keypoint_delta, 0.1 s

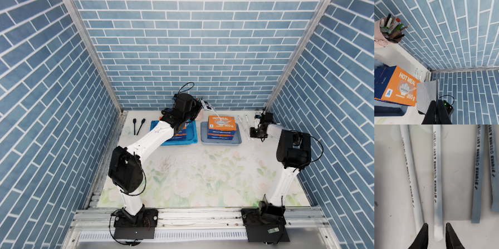R 458 838 623, 4 87 49, 100 -1 -6, 22. L 68 544 598, 51 30 81, 37 -92 11, 1. Camera 876, 0 76 65, 100 -1 0

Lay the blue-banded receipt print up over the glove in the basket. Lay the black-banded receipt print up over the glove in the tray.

R500501497502500499493501499 L528515522517499486521491489
